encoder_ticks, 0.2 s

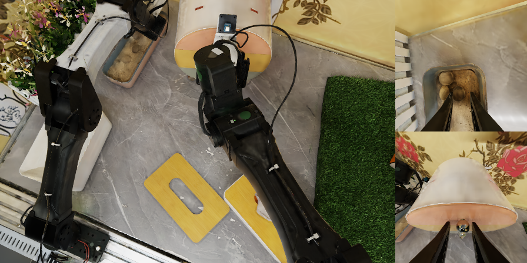R joints 45 130 114 -13 25 13, 506 97 211, 87 26 -42, 29 -96 0, 40. L joints 2 152 141 -51 -4 16, 615 350 38, 45 11 -89, -15 -97 -19, 28. Camera 162 13 742, 27 12 -96, 37 -93 -1
2558,3522,3350,1897,2334,2201,40,2076,3778,3647,1464,1997,2225,28

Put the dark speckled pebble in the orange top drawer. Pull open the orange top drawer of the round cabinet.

2555,3530,3364,1883,2329,2195,40,2080,3782,3645,1475,1998,2224,29
